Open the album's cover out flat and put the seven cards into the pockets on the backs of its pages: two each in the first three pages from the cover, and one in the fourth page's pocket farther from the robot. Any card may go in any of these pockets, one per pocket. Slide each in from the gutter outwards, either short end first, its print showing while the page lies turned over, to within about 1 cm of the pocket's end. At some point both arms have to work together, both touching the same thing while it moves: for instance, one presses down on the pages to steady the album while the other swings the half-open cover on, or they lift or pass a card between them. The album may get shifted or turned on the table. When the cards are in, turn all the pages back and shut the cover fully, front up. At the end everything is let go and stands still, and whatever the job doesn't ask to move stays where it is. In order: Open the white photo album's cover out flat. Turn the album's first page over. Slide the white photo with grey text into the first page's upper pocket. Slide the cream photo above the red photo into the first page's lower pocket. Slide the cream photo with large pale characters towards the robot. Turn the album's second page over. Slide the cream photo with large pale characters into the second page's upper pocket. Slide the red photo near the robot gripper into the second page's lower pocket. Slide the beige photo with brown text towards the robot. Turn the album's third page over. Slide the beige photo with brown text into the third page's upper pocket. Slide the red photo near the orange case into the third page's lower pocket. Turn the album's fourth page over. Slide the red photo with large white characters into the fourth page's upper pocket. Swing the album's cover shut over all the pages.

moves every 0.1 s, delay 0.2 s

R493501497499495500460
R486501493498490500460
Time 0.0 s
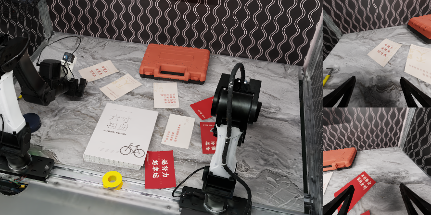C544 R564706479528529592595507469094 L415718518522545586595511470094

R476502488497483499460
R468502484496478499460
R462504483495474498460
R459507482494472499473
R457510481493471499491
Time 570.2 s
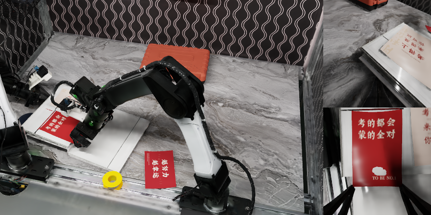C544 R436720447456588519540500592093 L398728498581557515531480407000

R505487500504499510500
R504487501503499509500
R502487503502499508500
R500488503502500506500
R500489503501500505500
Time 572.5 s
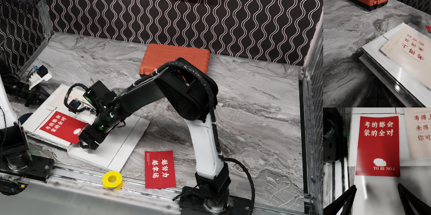C544 R439718446445581522538501593084 L398728498581557515531480407000

R497512503500501500495
R497512503500500500495
R496513503499501499495
R494514503499500498495
R495514503499500498495
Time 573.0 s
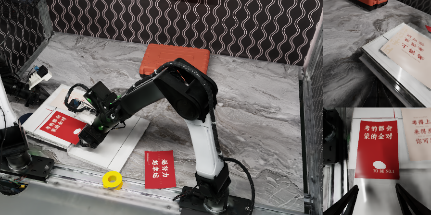C544 R438719447443579523538500592075 L398728498581557515531480407000

R492510504499500499495
R489505505500500500495
R486502506500500500495
R486502506500500500495
R486504506500501500495
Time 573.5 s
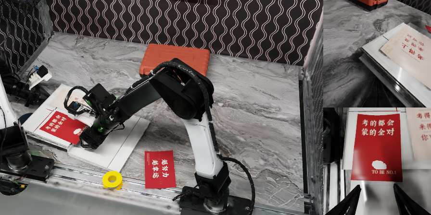C544 R437721447444580522538501592066 L398728498581557515531480407000

R488506505499501499495
R489506505499501499495
R488505505499501499495
R492505503
R494507502
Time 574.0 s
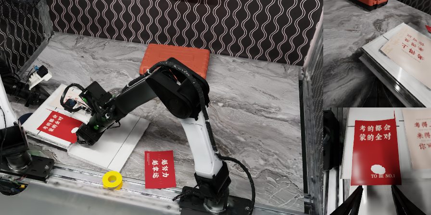C544 R433720450443579523538500592057 L398728498581557515531480407000

R496508500498501498500
R496508500498501498500
R497508500498501498500
R497507500
R498507499
R498504499
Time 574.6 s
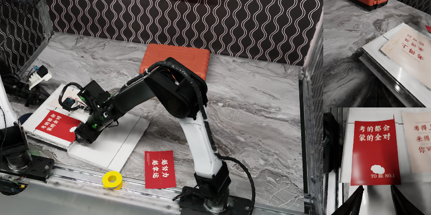C544 R432721450444579523538501592056 L398728498581557515531480407000

R499502499
hold
hold
hold
hold
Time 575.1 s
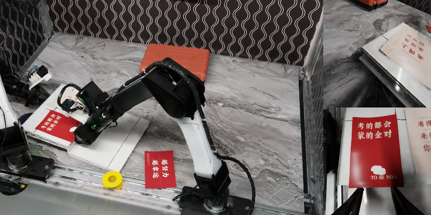C544 R432722450444580522539501592056 L398728498581557515531480407000

R502499499
R505498498
R506493498500499497500
R507487498499498495500
R506483501498495491500
R504479505498492488500
R505484508497489483500
R510498507495487478500
R517513501494490479500
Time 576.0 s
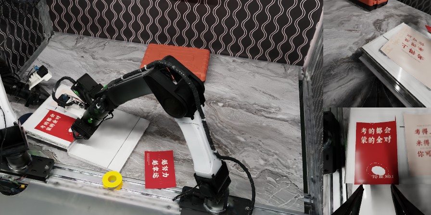C544 R429714452449584519534499594056 L398728498581557515531480407000

R523518498493490478500
R523515498493490478500
R516507503495491481500
R515505505495491481500
R518506504495490480500
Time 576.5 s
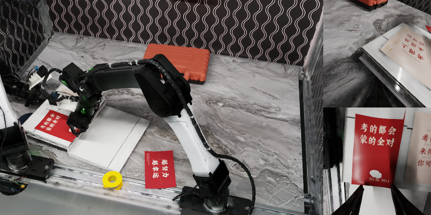C544 R429715454466594510523498597056 L398728498581557515531480407000

R519507504495490479500
R521508500495493483500
R522508496495495487500
R521506495496497491500
R516504498497498494500
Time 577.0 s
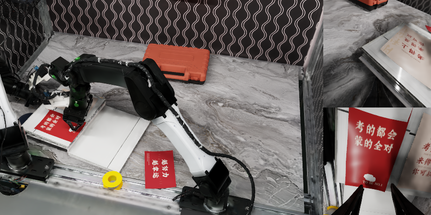C544 R429715457480598505514497599056 L398728498581557515531480407000

R512503500498499496500
R510503501499499497500
R508503501
R505502500
R503502499
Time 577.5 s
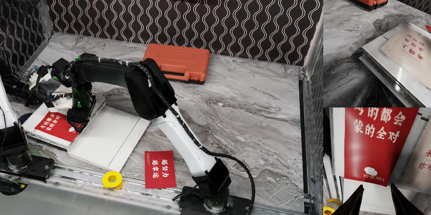C544 R432716457484599503513499599056 L398728498581557515531480407000

R502502498
R502502499
R501502499
hold
hold
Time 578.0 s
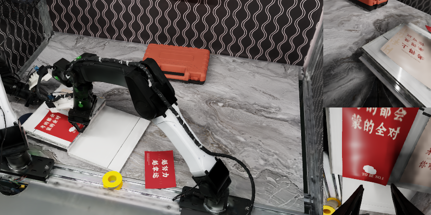C544 R433716456485599503512499599056 L398728498581557515531480407000

hold
R499501500
R499503500
R499503500
R498504501
R497502501
R497503502
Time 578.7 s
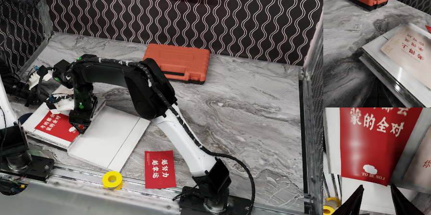C544 R434717456486599502512499599056 L398728498581557515531480407000

R498504501
R498504501
R498504501
R497503501
R498504501
R498505501
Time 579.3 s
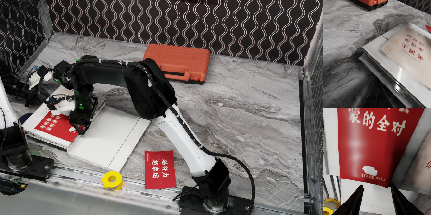C544 R433718456486599502512499599056 L398728498581557515531480407000

R498505501
R500500500
hold
R500499500
R500498500
R500497499
R500496500
R500495500
R499495500
R499495500
R499495500
R498495501500502501500
R497495501500503501500
R495494502500505501500
R494495502500506501500
R493497503501506501500
R493502503500507500500
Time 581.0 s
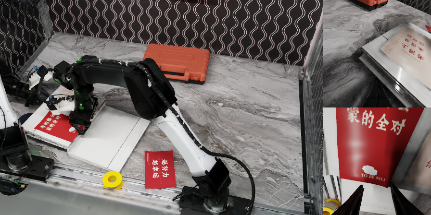C544 R433717456486599503514499599056 L398728498581557515531480407000

R494505503500507499500
R493507504500507500500
R493508502500507500500
R493507502500507500500
R491507502500508500500
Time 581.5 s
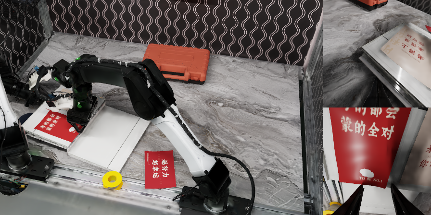C544 R432718457486599503521500598056 L398728498581557515531480407000

R490508503500508500500
R490510502500509500500
R491510501500509500500
R491510501500509500500
R490510501500509500500
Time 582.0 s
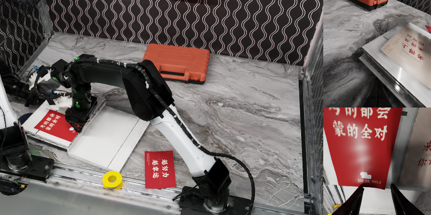C544 R431718458486599504530501595056 L398728498581557515531480407000

R489510501500509500500
R490510501500509499500
R491510501500506499500
R492510500501504499500
R494511499
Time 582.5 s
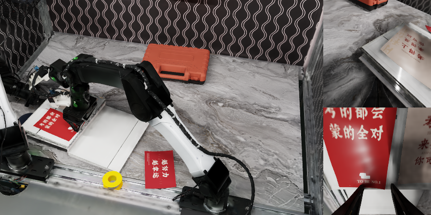C544 R430718459486599505539501592056 L398728498581557515531480407000

R495511499
R495510499
R495510500
R500500500
R500500500
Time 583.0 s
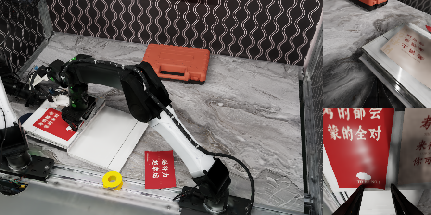C544 R429718459487599506541500591056 L398728498581557515531480407000

hold
hold
hold
hold
hold
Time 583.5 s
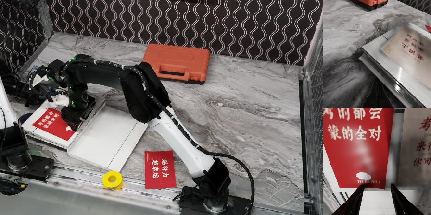C544 R429718459487599506541500591056 L398728498581557515531480407000

hold
R500498499
R500496498
R500496493499500499500
R500496488498500498500
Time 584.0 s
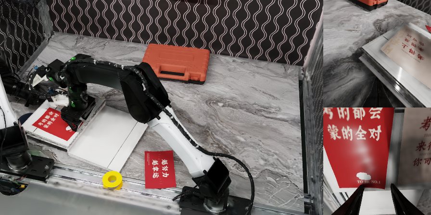C544 R429718459487599506541500591056 L398728498581557515531480407000

R500497485498499498500
R501497484497499498500
R502497486497499498500
R504497486497500497500
R504497486497500497500
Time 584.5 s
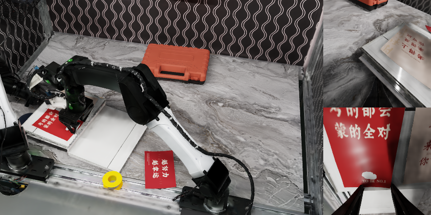C544 R428718456489599506540499592056 L398728498581557515531480407000

R504497485497500497500
R504497488497499498500
R504496491497500498500
R504496494
R503496495
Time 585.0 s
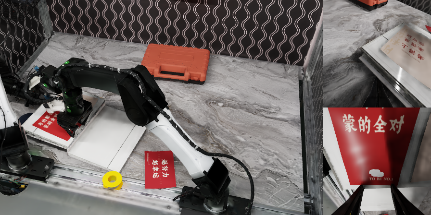C544 R429718452492600504540500592056 L398728498581557515531480407000

R502496496
R502496496
R502496496
R501496497
R500496499
